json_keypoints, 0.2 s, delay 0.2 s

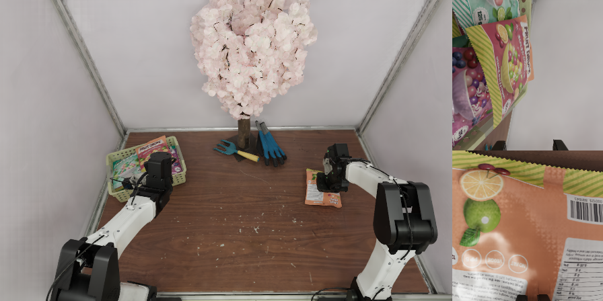R 405 -315 34, 29 -5 -96, -11 -99 2, 10. L 416 311 189, 83 34 -44, 39 21 90, 33. Camera -112 52 882, 64 2 -76, 0 -100 -2
{"right": {"points": [370.5, -308.2, 148.5, 406.7, -299.8, 33.4, 403.4, -329.3, 34.1]}, "left": {"points": [316.8, 270.1, 241.7, 426.8, 316.7, 213.1, 406.1, 305.5, 165.1]}}

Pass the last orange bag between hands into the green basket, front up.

{"right": {"points": [388.1, -288.9, 144.1, 418.9, -279.0, 27.6, 415.5, -307.8, 27.9]}, "left": {"points": [316.7, 270.1, 241.5, 426.9, 316.7, 213.4, 406.1, 305.5, 164.8]}}
